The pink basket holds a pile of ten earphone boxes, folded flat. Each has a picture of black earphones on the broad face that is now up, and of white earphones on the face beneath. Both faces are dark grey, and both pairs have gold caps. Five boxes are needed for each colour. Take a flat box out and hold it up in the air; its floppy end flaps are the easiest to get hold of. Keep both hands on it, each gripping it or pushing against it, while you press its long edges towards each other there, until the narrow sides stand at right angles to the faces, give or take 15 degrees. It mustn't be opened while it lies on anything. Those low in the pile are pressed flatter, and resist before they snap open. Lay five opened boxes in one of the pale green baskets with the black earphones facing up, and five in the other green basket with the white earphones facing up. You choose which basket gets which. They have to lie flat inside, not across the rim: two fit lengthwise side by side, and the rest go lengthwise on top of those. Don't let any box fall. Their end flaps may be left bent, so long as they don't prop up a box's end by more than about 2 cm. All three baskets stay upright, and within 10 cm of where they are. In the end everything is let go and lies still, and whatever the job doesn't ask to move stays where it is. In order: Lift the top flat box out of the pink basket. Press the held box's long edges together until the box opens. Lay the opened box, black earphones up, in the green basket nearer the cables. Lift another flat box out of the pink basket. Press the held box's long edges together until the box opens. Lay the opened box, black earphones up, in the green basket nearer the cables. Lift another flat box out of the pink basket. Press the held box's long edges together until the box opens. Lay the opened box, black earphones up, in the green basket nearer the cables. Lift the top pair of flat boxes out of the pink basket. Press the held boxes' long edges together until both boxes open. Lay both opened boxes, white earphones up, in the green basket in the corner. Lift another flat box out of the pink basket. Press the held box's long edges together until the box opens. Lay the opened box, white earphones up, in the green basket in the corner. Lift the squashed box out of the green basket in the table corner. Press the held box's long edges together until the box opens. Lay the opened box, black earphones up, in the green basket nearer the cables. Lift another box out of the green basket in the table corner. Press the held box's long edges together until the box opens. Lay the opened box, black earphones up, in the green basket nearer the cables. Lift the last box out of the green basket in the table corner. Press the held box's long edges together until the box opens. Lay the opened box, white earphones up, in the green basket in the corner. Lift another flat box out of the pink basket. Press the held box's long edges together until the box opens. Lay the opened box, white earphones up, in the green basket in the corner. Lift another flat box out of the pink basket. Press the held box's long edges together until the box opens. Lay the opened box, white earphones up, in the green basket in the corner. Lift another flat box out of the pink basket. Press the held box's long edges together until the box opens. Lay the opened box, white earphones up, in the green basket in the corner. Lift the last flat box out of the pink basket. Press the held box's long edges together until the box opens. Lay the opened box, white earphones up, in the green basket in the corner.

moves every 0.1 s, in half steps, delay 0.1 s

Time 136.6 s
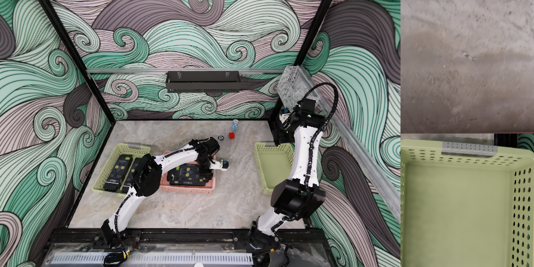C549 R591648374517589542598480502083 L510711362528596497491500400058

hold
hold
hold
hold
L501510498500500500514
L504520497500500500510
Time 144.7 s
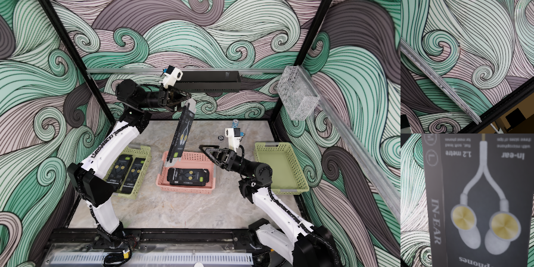C549 R494610337412457518478572566092 L492582363597484479475419446058

R421456543502508505500
R443458533503508504500
R459458521503508504500
R477458508501512498500
R487464499499516493500
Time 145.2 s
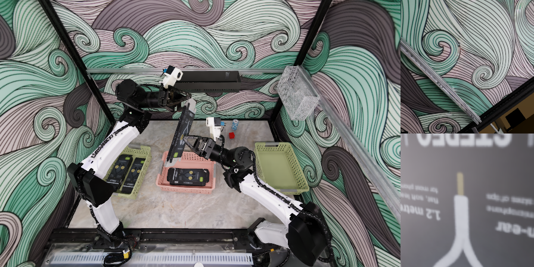C549 R479604343412457520479572566092 L492582363597484479475419446058

R488480505494520483500
R493486505492524477500
R495490509492526473500
R493498512490528472500
R498504512492520477500
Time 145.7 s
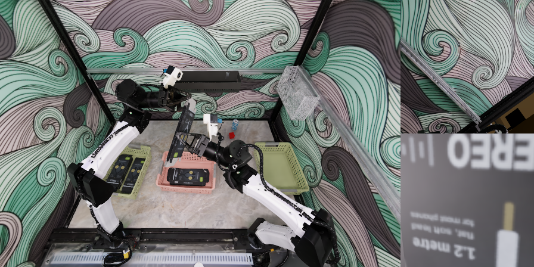C549 R476600343411467531495576564092 L492582363597484479475419447058

R501506510494514485500
R506500506499508493500
R506492501
R506492501
R507492499
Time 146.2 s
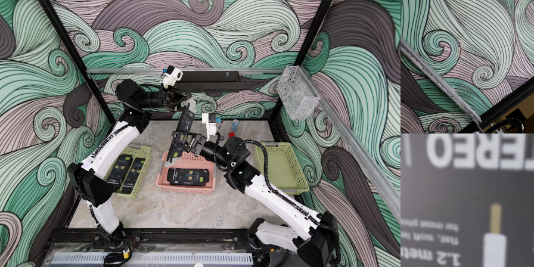C549 R475602344411475538505578562093 L492583363597484479475419446058

R505492498
R504492500
R504492500
R503492499
R503492499
